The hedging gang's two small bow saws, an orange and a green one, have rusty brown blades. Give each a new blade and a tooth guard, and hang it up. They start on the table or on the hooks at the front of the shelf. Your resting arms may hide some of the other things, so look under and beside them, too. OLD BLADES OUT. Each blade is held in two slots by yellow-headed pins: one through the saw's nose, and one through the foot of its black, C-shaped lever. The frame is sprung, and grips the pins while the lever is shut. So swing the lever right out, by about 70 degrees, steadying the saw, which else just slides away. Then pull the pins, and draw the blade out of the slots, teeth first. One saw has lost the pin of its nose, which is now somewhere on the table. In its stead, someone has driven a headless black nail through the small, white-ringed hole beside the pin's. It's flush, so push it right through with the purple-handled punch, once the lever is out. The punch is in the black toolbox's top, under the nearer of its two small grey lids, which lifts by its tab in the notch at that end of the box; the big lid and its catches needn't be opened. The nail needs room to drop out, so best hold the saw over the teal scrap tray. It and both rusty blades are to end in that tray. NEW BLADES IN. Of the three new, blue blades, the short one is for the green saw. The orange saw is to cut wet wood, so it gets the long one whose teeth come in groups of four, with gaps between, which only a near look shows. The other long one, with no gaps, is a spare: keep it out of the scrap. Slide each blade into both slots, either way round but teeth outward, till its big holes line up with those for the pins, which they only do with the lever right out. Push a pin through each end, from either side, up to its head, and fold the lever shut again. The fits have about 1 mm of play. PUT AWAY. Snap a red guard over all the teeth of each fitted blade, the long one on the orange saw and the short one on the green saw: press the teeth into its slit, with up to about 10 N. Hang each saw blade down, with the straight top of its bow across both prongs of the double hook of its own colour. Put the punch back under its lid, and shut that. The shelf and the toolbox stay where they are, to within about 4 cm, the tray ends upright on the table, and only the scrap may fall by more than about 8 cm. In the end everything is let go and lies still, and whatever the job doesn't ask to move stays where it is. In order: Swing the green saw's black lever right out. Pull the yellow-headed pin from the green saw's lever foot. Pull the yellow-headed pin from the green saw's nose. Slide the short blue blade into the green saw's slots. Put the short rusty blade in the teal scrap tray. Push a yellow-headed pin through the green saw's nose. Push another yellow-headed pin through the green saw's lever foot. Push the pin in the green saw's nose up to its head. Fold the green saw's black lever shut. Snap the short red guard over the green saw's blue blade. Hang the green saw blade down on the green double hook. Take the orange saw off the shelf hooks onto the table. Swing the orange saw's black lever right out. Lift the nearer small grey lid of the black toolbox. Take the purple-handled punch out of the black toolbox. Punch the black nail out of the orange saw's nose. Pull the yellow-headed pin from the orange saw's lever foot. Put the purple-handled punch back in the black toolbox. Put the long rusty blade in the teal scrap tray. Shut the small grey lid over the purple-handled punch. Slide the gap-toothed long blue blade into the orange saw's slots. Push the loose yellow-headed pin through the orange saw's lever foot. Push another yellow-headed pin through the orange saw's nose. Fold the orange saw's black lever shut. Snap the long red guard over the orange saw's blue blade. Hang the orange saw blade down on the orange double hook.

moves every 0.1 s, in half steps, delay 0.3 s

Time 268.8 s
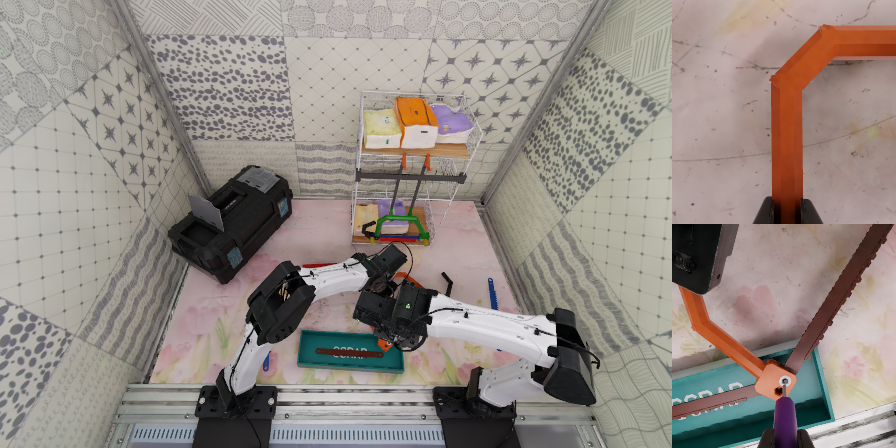C551 R537692312514597521591496458014 L536708360528590534572503431016

hold
hold
hold
hold
R500500500
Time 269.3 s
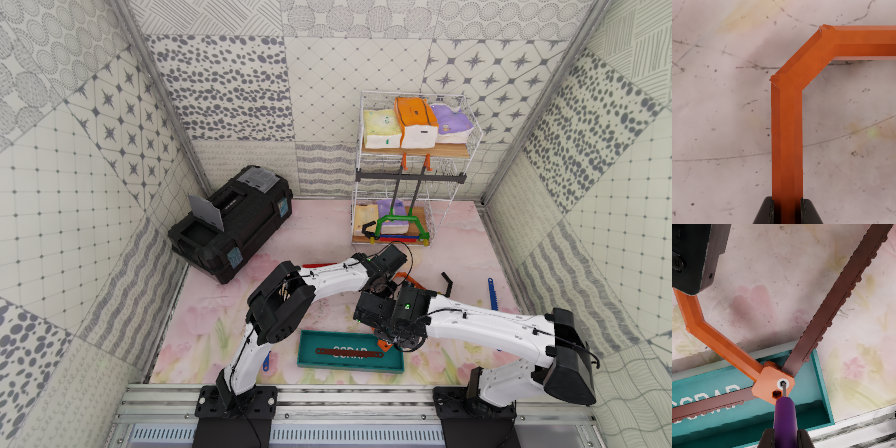C551 R537693312514597521591496458014 L536708360528590534572503431016

R500502500
R500506500
R500510500
R500512500
R497512500
R498514499
R498516499
R498516499
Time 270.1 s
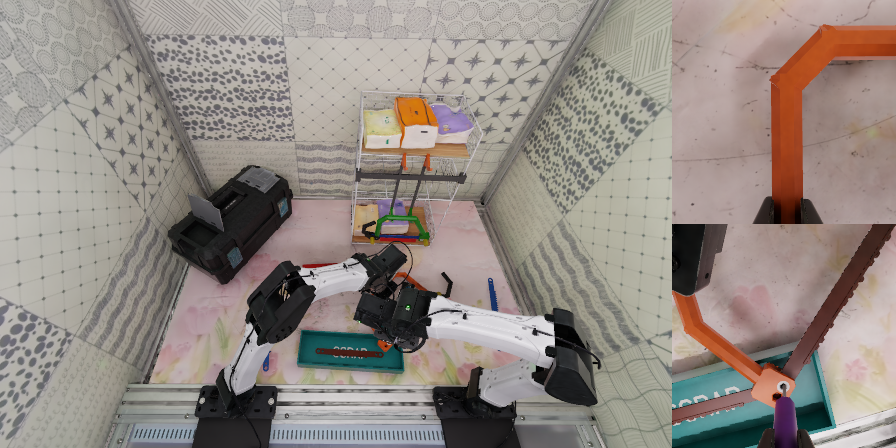C551 R538694312513597521591497458014 L536708360528590534572503431016

R498516499
R498516499
R497516500
R497514500
R498510499
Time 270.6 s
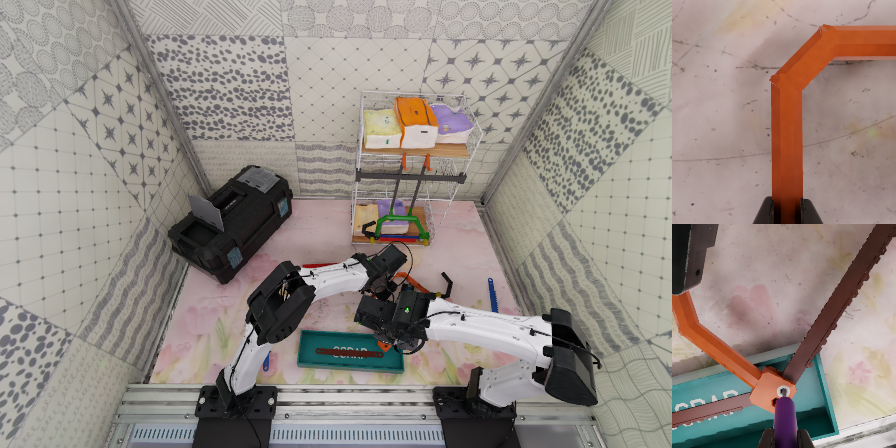C551 R538696312513597521591497458014 L536708360528590534572503431016

R500508500
R500506500
R500504500
R498504499
R498504499
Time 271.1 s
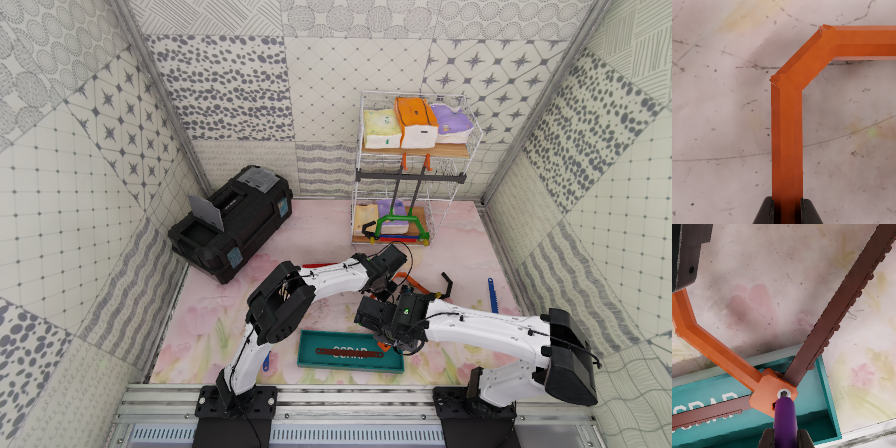C551 R538698312512597521591498458014 L536708360528590534572503431016

R498504499
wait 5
R500496500
R500492500
R500486500
R500480500
R501474498
R501470498
R501470498
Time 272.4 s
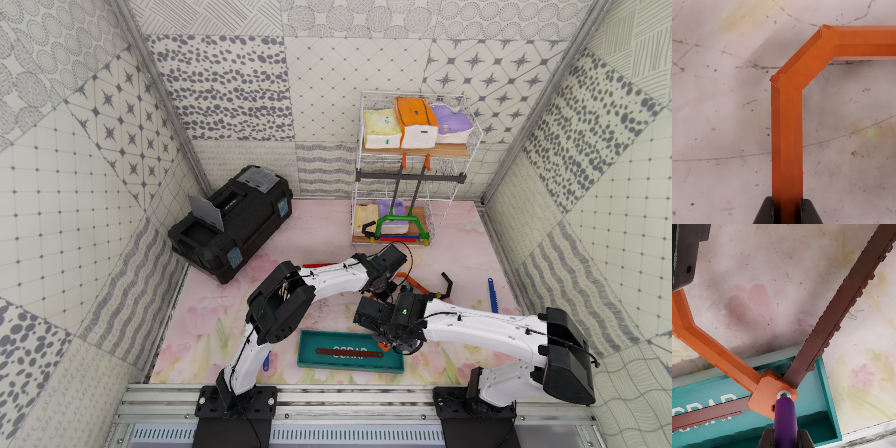C551 R537698312513597521591497458014 L536708360528590534572503431016

R501468498499500502490
R501468498
R501468498
R501466490
R500462484
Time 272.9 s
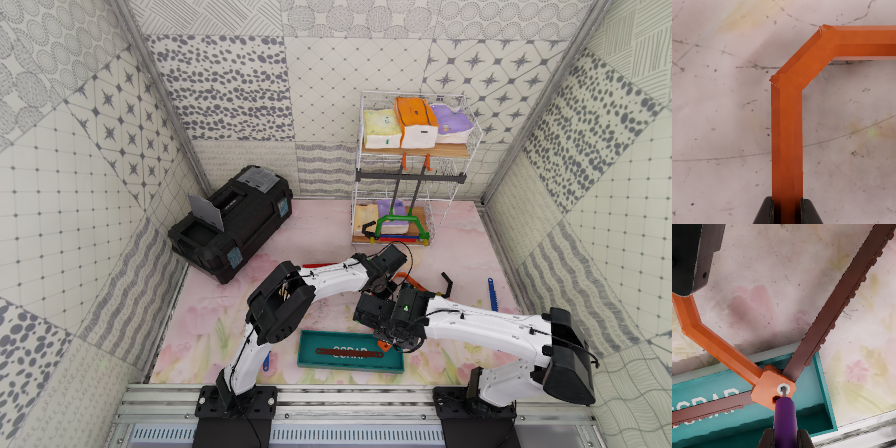C551 R537695312514597521591496458014 L536708360528590534572503431016

R501460477
R501456472
R502464476
R504472483
R503480490
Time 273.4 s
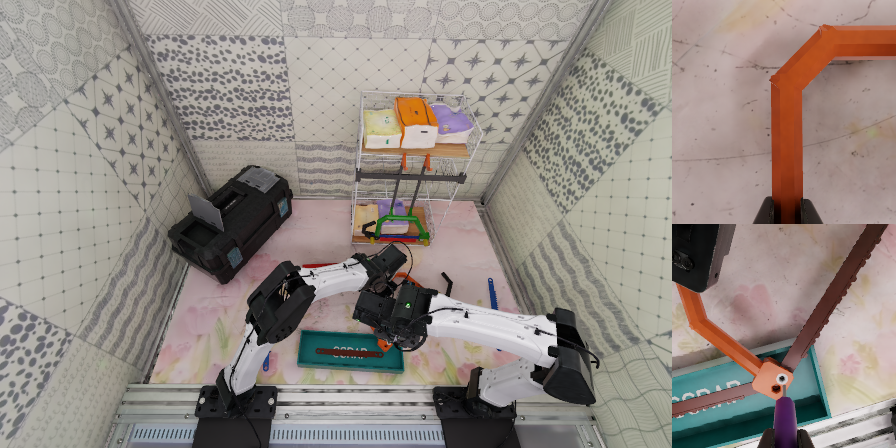C551 R537691311514597520591495458014 L536708360528590534572503431016

R501484493
R500484494
R498484493
R497484495
R498490496
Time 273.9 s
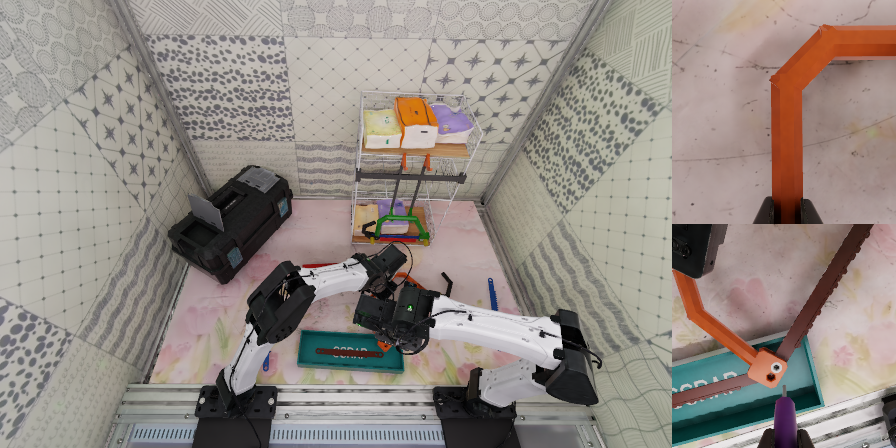C551 R538688309515597520590494458014 L536708360528590534572503431016

R498496499
hold
hold
hold
hold
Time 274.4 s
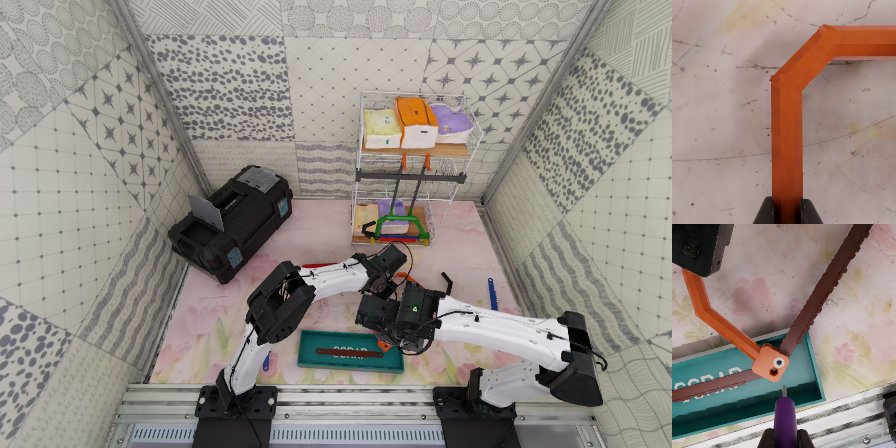C551 R538686308513597521590497457014 L536708360528590534572503431016

R503482487
R508464475
R535468487500516500490 L500488500
R561484505498532499490 L500476500
R585504523498546496490 L500456500
R596518532497550495490 L502434501
R597526531495550493490 L501422508501502496490
R593526530497548495490 L494424513503506497490
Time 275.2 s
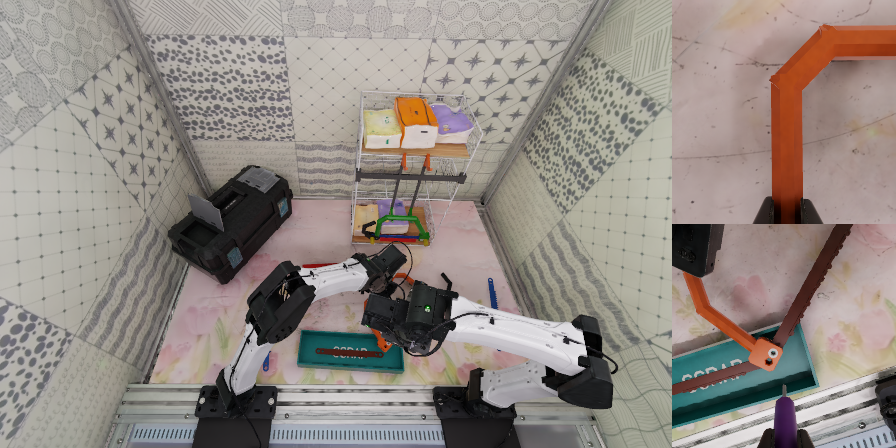C551 R539681306511597521589500454014 L536708360528590533572503431016

R590524530497546495490 L479456521501522498490
R589526529497544495490 L464486532499536502490
R561520518497530495490 L455510540497546503490
R532516506498514496490 L452520540497552503490
R508512499 L458526530496558502490
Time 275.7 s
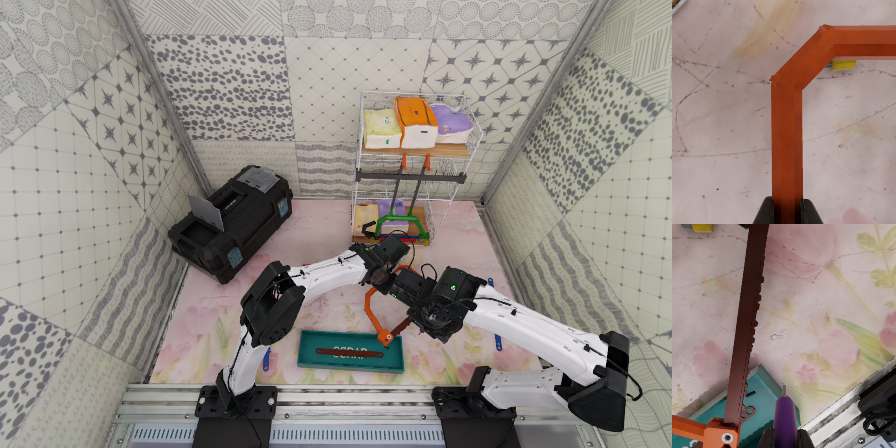C551 R558683316518597514565499424014 L535697362531589533569503427016

R507514498 L466532521495562503490
R507514498 L467538519492564503490
R507512498 L469544521492564503490
R504508501 L470550522490564502490
R503504503 L467552517487564502490
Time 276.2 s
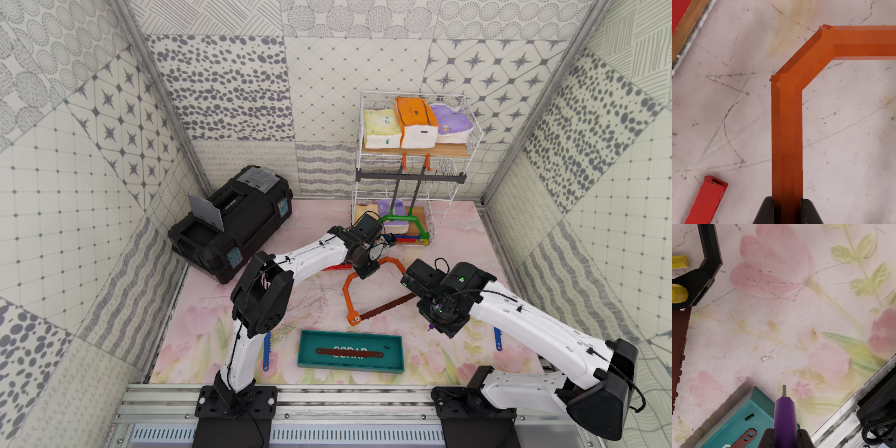C551 R563684318520597511556498418014 L525697373537589526547506412016

R503504503 L475564508487554502490
R502502501 L483572498486542501490
L492568485484530500490
L499566480486520498490
L503560481486514498490
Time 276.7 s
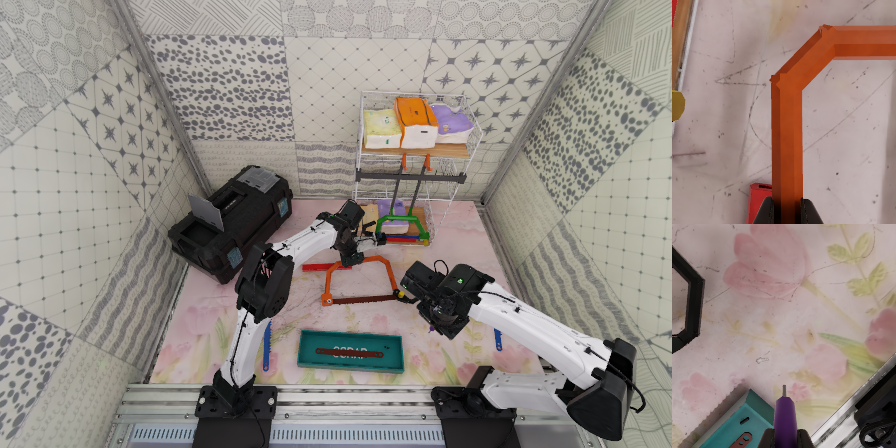C551 R563685317521597511556497418014 L519702382541590514517508402016

L502560483487508497490
L500564482486506498490
L499566480483504498490
L497564482483504498490
L499562483483502498490
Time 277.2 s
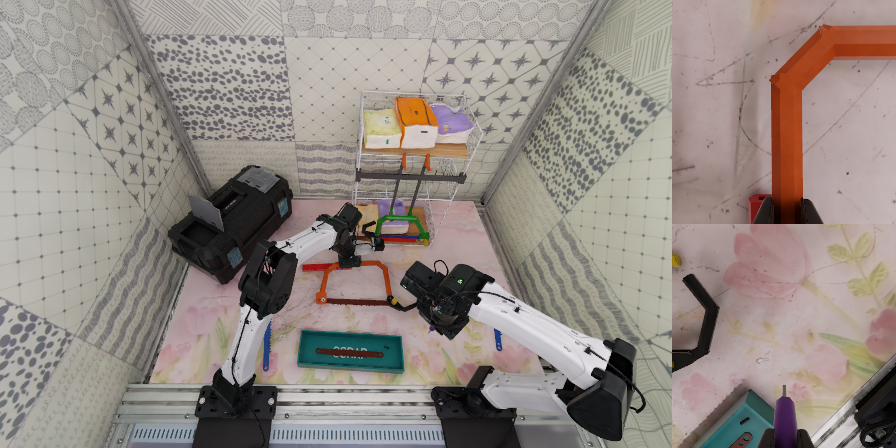C551 R563685317521597511556497418014 L519707383542590511508509401016

L496562480483502498490
L496562480483502498490
L496556480482502500490
L496550480484502500490
L496546480484502500490
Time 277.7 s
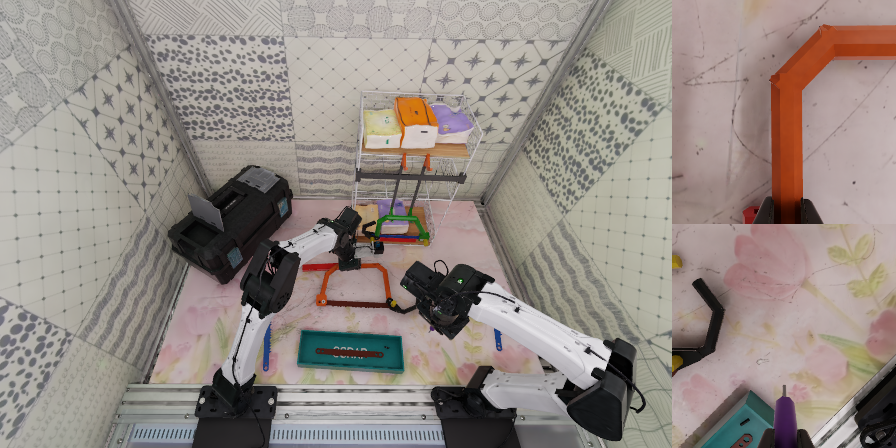C551 R563685318521597511556497418014 L520711383543590511507509401016

L496542480484502500490
L496540480484502500490
L494540479484502500490
L494536482484502500490
L495526485487502500490
